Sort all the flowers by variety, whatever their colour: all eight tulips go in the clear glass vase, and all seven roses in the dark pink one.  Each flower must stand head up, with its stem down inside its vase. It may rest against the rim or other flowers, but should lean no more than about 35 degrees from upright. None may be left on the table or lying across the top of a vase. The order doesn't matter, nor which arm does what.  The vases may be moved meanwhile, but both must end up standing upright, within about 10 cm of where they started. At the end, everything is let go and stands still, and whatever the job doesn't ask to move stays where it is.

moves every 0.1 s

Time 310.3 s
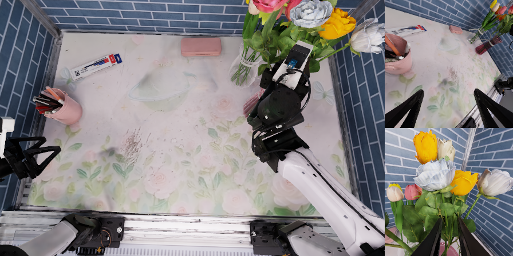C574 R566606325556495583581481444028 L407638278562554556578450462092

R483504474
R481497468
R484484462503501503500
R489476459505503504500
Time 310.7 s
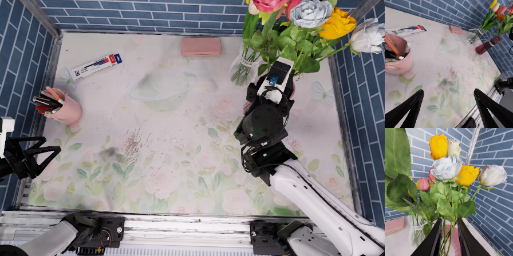C574 R557608317554496584582481447028 L407638278562554556578450462092

R491478461505503503500
R489474460507503504500
R487468459510504505500
R486457457514503507500
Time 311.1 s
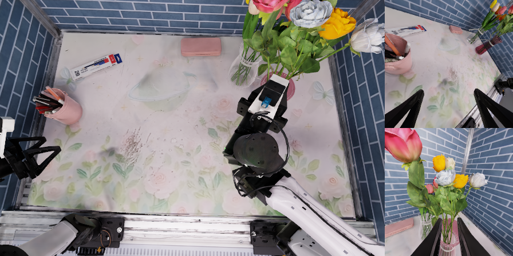C574 R549601305553491584583488446028 L407638278562554556578450462092

R488449456517503509500
R498461469512504507500
R505477482507504504500
R510483491503504502500
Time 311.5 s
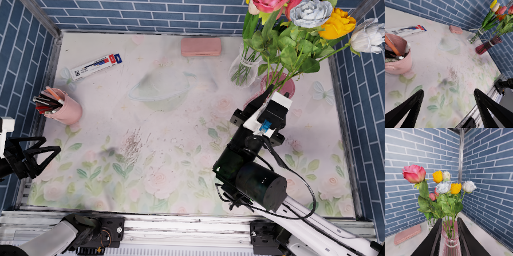C574 R545592297555485582583500444028 L407638278562554556578450462092

R508486495502502501500
R503489498
R501490500
R501491500
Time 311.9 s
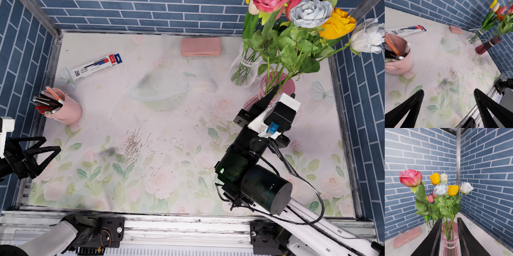C574 R547590296557485581582502443028 L407638278562554556578450462092

R500494501
R501496500
R501497500
R500497500
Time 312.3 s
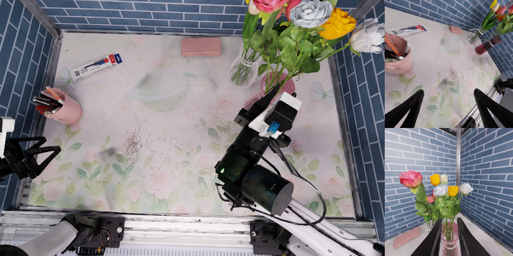C574 R547590296557485581582501443028 L407638278562554556578450462092

R500498500
hold
hold
hold
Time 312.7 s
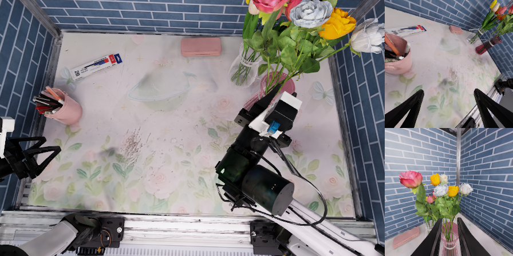C574 R547590296557485581582500443028 L407638278562554556578450462092

hold
hold
hold
hold
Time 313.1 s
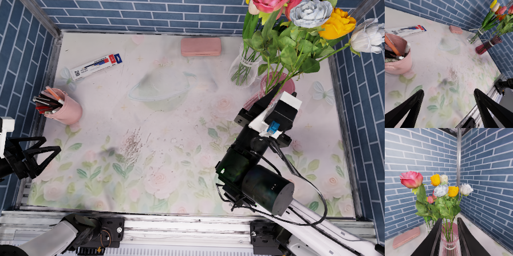C574 R547589296556485581582500443028 L407638278562554556578450462092

hold
hold
hold
hold
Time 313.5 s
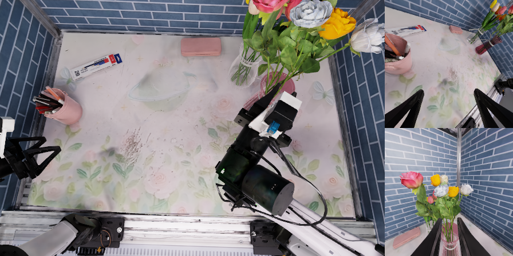C574 R547589296556484581582501443028 L407638278562554556578450462092

hold
hold
hold
hold
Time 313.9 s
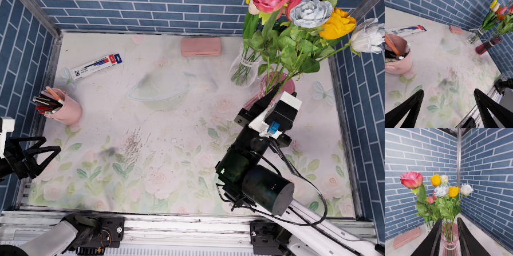C574 R547589296556484581582501443028 L407638278562554556578450462092

done
